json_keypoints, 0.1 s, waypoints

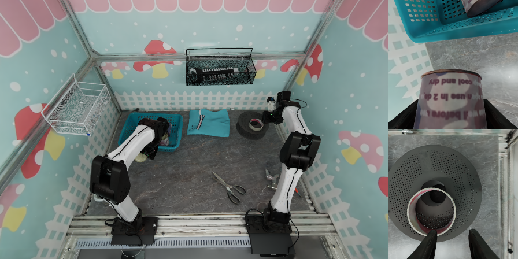R 528 -403 145, 46 1 -89, 1 -100 0, 36. L 294 299 172, 8 56 -82, -21 -80 -56, 74. Camera -118 42 881, 62 -1 -79, -1 -100 1
{"right": {"points": [473.5, -404.3, 251.4, 528.1, -375.3, 144.7, 528.7, -431.6, 144.6]}, "left": {"points": [283.9, 232.0, 271.2, 284.0, 261.8, 145.8, 303.7, 336.8, 198.8]}}

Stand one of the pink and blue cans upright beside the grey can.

{"right": {"points": [472.7, -404.3, 250.8, 528.0, -375.3, 144.5, 528.7, -431.5, 144.4]}, "left": {"points": [262.6, 229.8, 257.3, 249.8, 275.3, 143.8, 276.5, 314.0, 168.8]}}
